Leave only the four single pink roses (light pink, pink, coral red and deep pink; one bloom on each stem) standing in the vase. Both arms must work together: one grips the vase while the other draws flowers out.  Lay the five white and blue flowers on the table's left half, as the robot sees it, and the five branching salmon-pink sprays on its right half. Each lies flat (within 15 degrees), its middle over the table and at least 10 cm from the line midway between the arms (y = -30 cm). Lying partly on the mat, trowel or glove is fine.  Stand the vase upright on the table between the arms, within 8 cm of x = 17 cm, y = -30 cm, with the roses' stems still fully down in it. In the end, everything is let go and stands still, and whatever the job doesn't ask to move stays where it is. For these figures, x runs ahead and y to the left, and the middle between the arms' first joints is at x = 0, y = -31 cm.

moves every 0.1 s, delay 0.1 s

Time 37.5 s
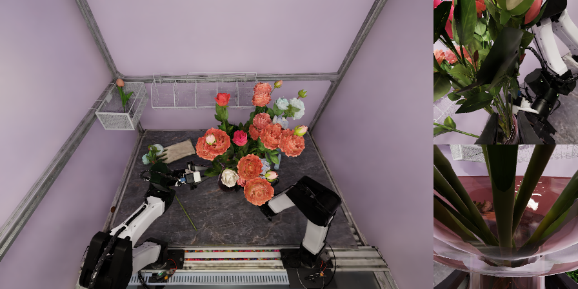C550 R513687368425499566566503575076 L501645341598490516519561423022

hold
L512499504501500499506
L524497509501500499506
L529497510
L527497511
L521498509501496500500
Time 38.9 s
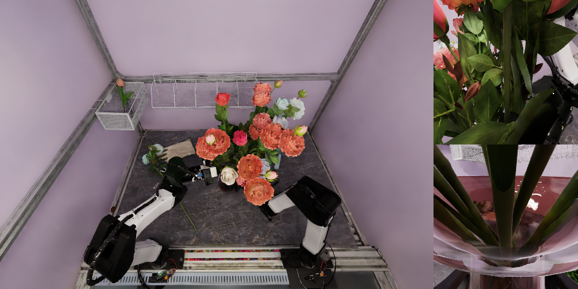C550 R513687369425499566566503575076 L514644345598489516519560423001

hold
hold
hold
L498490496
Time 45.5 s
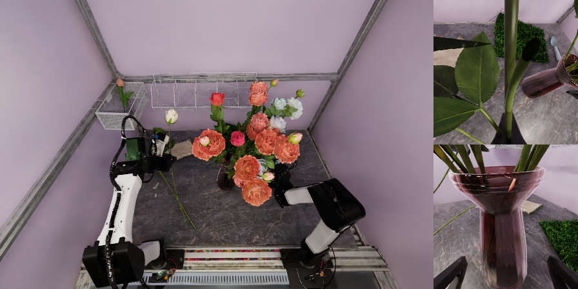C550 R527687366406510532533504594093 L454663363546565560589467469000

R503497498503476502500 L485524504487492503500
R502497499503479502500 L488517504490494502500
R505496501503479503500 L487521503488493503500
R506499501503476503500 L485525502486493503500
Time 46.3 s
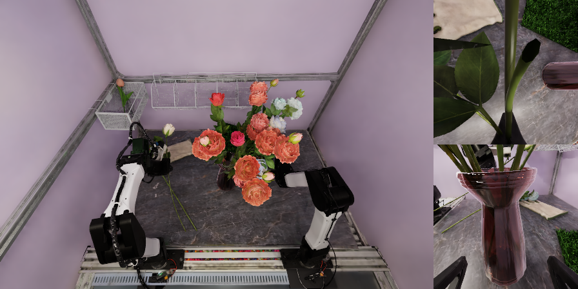C550 R530687369400507502502506600093 L446682361535584542593464494000

R499498497503496502500 L486524497486493503500
R499498499504497501500 L486525495485493503500
R499497500504498501500 L488519497488494502500
R499496501504498501500 L487524494486493503500
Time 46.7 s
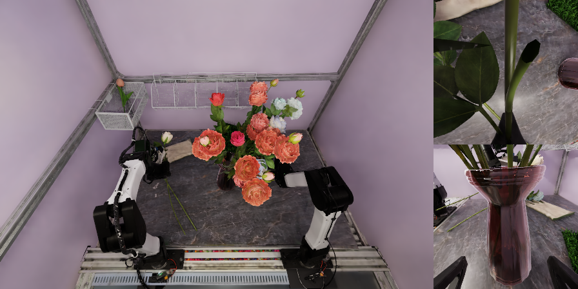C550 R530688368400506499499505600093 L442692359530591529594466507000

R499497501 L486526492485493503500
R500499501 L488521494487494503500
L487526490485494503500
L487529487483493503500
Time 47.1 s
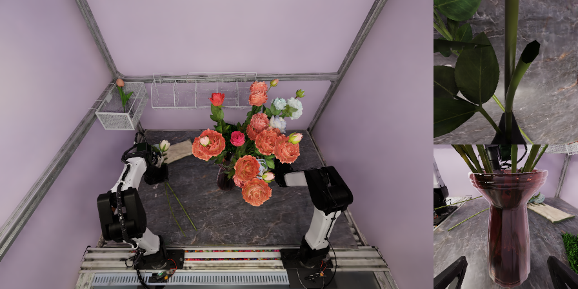C550 R530687368400505498498503600093 L438700356526595517594471518000

L489523489486494502500
L489527486485494502500
L489528484484494502500
L490530484485494502500
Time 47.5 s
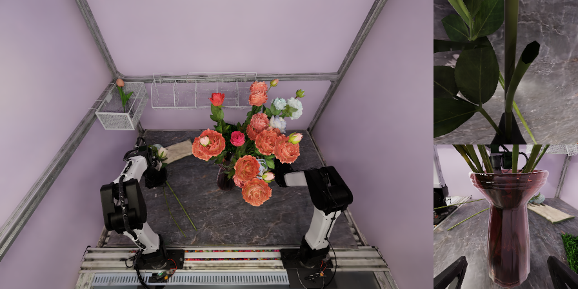C550 R530687368400505498498502600093 L435708353523597505593476528000

L493531484486495502500
L496520488491497501500
L498509495496499501500
L499504498498499501523
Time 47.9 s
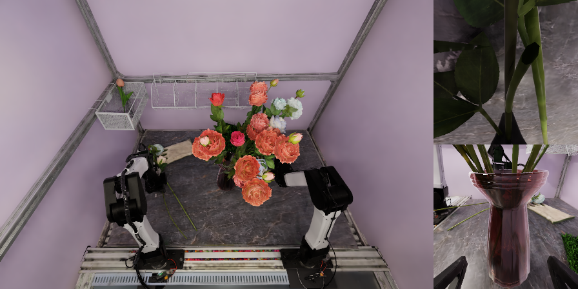C550 R530687368400505498498502600093 L433715350522598496592481534000

L500503497498500500523
L501503497498500500516
L501503497
L501503497
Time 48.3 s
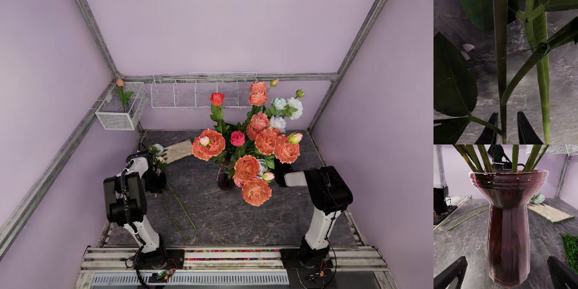C550 R530687368400505498498502600093 L433715350521598496592481534022

L501502498
L499491499
L497483499
L496477500
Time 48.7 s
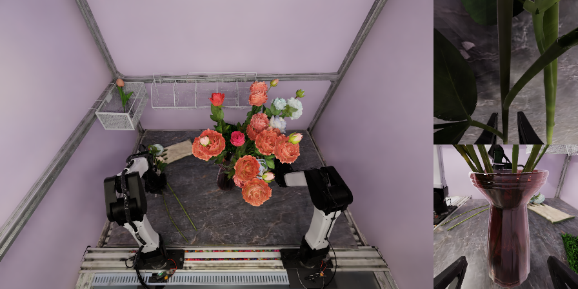C550 R530687368400505498498502600093 L433715349522597494592482535022

L494474502
L495475502
L496478501
L497479500
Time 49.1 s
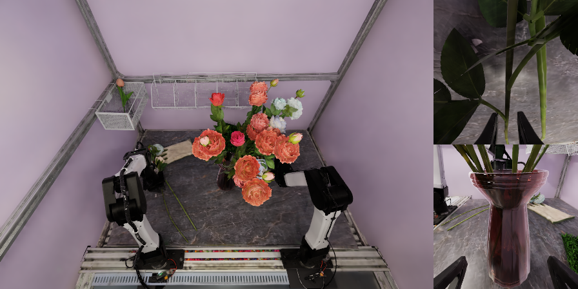C550 R530687368400505498498502600093 L431710349522597493591482536022

L497479501
L497479501
L497478502503502500500
L497481502503502500500
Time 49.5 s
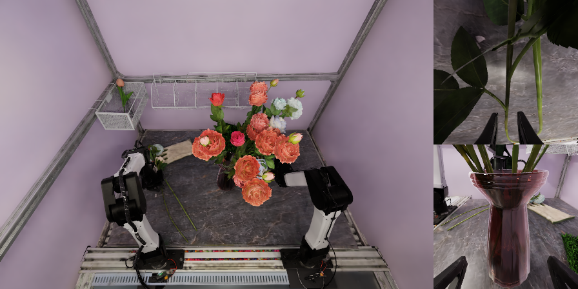C550 R530687368400505498498502600093 L431708349522597492591482537022

L498483502503502500500
L499486502503502500500
L499487502503502501500
L499488502503502501500
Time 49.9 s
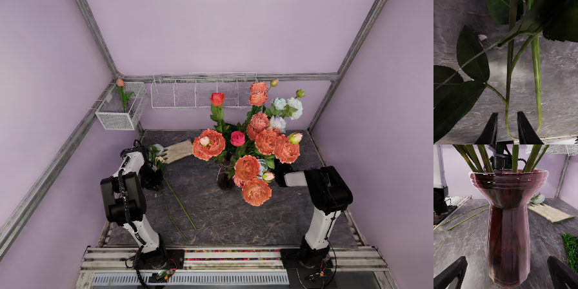C550 R530687368400505498498502600093 L430707349522597491591482537022

L499488503504502501500
L499489503504502501500
L500491501503501500500
L500495501
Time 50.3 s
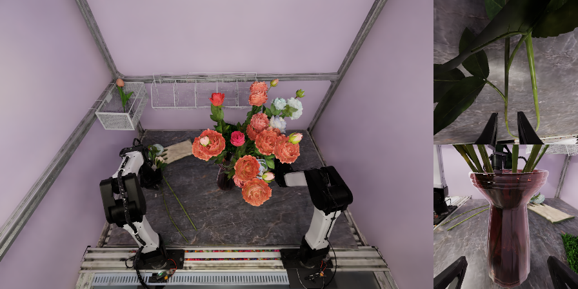C550 R530687368400505498498502600093 L430704349522597494592482535022

hold
hold
hold
R485501501499501503500 L504495502504502499500
R471501501499501506500 L508489504509503498500
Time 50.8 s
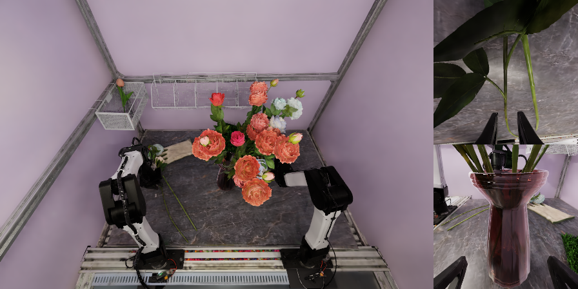C550 R530687368400505498498502600093 L430703349521598494592482534022

R462501500500500507500 L512487505513504497500
R461495499501501506500 L516488506516505497500
R467487502503502505500 L519494506515506496500
R471484504504503504500 L519497508515507496500
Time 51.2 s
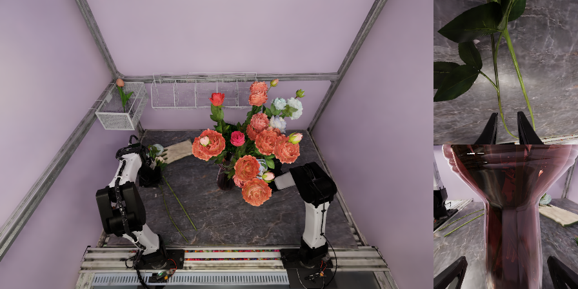C550 R517690367400501495495505600093 L432698349523597507593476529022

R475490504502503503500 L519498511516507496500
R477497503 L519497512517507496500
R485500503 L519496512518507496500
R492499502 L519496513518507496500
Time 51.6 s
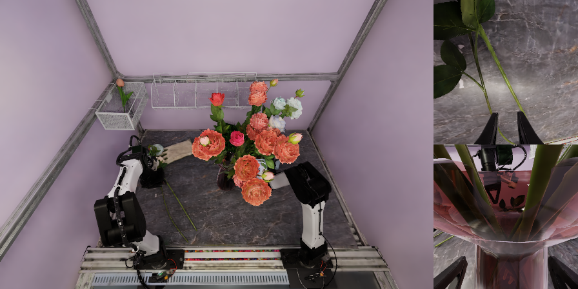C550 R510688368400499497497502600093 L437697351526595519593471520022

R496499500 L515498512514506497500
R496499499500500500460 L514498512513506497500
R496499498500500500460 L513499511513506497500
R496499498500500500460 L514499509513506497500
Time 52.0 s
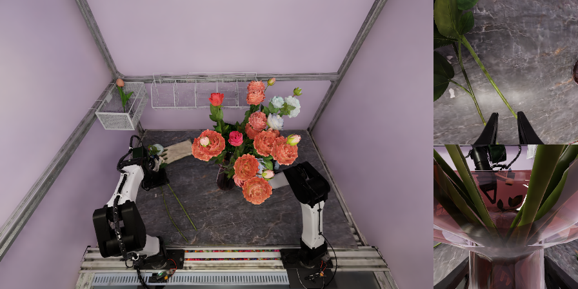C550 R510688368400499498498502600078 L440696352529592528594467513022

R496499498500500500460 L514497509513506497500
R497499498500500500460 L514496511513506497500
R498499498 L514497511513506497500
L512499510511505498500
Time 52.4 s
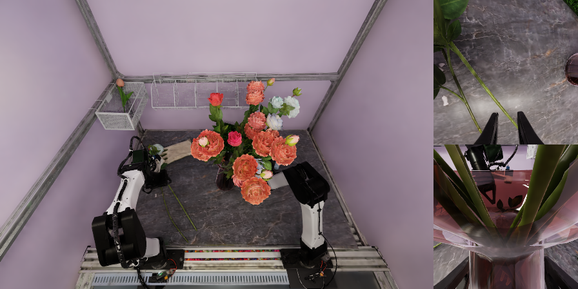C550 R509688368400499498498502600078 L442695353531588536593465506022

L510500509508504498500
L507500508506503498500
L506501507505502498500
L506501506504502499500
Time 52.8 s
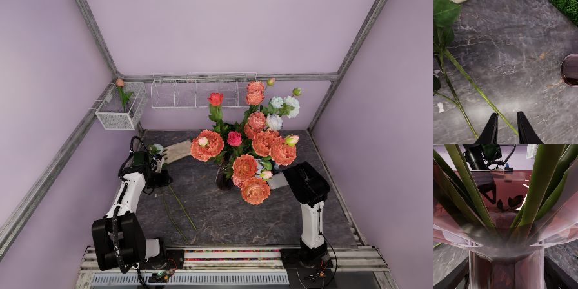C550 R509688368400499498498502600078 L444694354532586539593464503022

L505502505504502499500
L504500505503502499500
L502500504
L501499503
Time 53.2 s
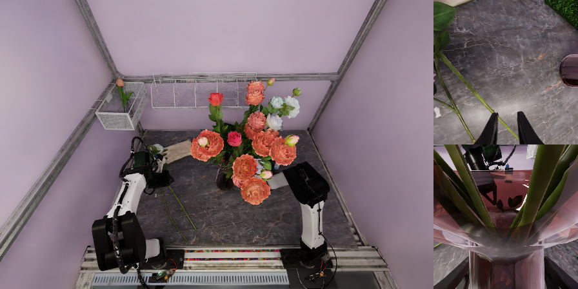C550 R509688368400499498498502600078 L445695355534585541593463501022

L501500501
hold
hold
hold
